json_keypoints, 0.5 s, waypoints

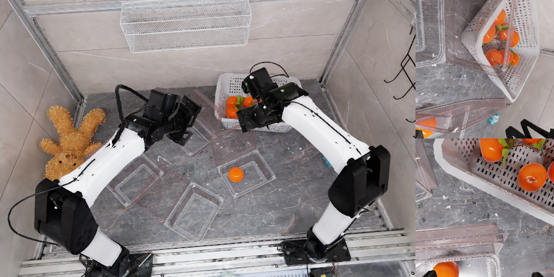R 377 -146 214, 43 10 -90, 26 -96 2, 71. L 378 41 241, 52 -56 -65, 45 -47 76, 92. Camera -126 24 889, 55 -2 -83, -7 -100 -2
{"right": {"points": [325.4, -157.7, 321.9, 365.5, -101.8, 213.6, 389.4, -189.2, 215.3]}, "left": {"points": [314.6, 107.2, 317.9, 402.6, 14.5, 283.4, 352.5, 66.7, 197.6]}}

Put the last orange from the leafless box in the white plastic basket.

{"right": {"points": [206.8, -158.6, 202.0, 243.3, -76.5, 110.3, 296.1, -150.8, 110.0]}, "left": {"points": [314.4, 107.3, 318.0, 402.5, 14.6, 283.5, 352.5, 66.5, 197.9]}}
